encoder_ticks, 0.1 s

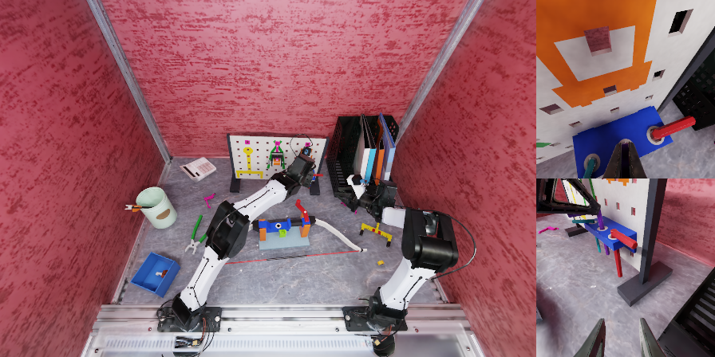R joints -12 106 52 22 -57 -28, 444 -256 114, 62 72 -31, 76 -65 0, 30. L joints -42 134 120 -20 -15 -12, 511 -99 168, 76 -34 -55, -39 -92 1, 8. Camera -111 64 879, 63 -2 -77, -1 -100 2
1915,3254,2636,2293,1404,1729,30,1570,3577,3411,1817,1875,1916,8

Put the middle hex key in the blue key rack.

1915,3254,2636,2293,1404,1729,30,1571,3596,3400,1836,1880,1912,0
